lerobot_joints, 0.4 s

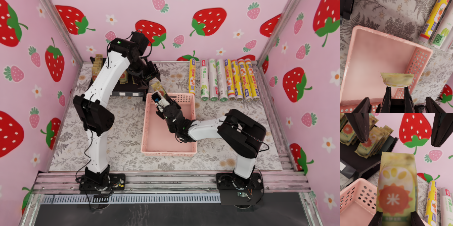R joints 57 105 50 42 39 -19, 353 29 163, 95 27 -17, 32 -83 45, 32. L joints -24 121 136 -87 18 -47, 386 77 236, 13 -39 -91, 31 -86 41, 64. Camera -167 -3 889, 51 1 -86, -1 -100 -1
{"right_j1.pos": 57.1, "right_j2.pos": 104.7, "right_j3.pos": 49.8, "right_j4.pos": 42.1, "right_j5.pos": 39.1, "right_j6.pos": -19.3, "right_grip.pos": 34, "left_j1.pos": -24.3, "left_j2.pos": 121.4, "left_j3.pos": 135.7, "left_j4.pos": -86.9, "left_j5.pos": 17.6, "left_j6.pos": -47.0, "left_grip.pos": 68}

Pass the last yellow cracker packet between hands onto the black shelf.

{"right_j1.pos": 57.1, "right_j2.pos": 104.7, "right_j3.pos": 49.8, "right_j4.pos": 41.8, "right_j5.pos": 39.0, "right_j6.pos": -18.7, "right_grip.pos": 31, "left_j1.pos": -24.3, "left_j2.pos": 121.1, "left_j3.pos": 134.8, "left_j4.pos": -86.6, "left_j5.pos": 17.7, "left_j6.pos": -47.0, "left_grip.pos": 68}
